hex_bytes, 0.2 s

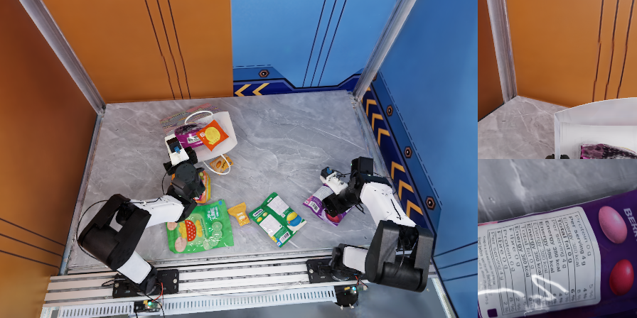R 329 914 361, -13 97 19, 85 1 53, 82. L -221 738 496, -49 -5 87, 87 0 49, 3. Camera 954, 0 86 51, 100 1 0

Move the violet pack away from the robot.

86681B6F77DF81F7F0208800800800800800800FFF
